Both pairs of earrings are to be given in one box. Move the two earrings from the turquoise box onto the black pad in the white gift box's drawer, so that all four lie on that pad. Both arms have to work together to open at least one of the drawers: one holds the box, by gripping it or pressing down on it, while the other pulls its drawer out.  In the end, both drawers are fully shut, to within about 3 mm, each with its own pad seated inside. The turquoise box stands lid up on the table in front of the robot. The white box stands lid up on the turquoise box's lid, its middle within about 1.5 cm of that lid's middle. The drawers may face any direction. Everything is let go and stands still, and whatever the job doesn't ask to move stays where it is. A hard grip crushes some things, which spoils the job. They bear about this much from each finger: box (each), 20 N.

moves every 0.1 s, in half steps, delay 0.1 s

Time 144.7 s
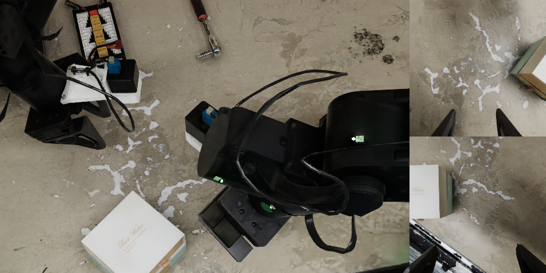C560 R508652317469591529566499575093 L465660345549587497496499400049

hold
hold
hold
hold
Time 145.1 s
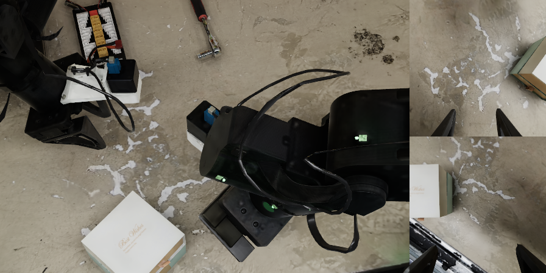C560 R508652317469591528566499575094 L465660345549587497496499400049

hold
hold
hold
hold
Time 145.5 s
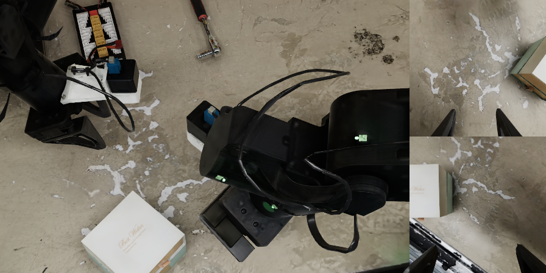C560 R508652317469591528566499575094 L465660345549587497496499400049

hold
hold
hold
hold
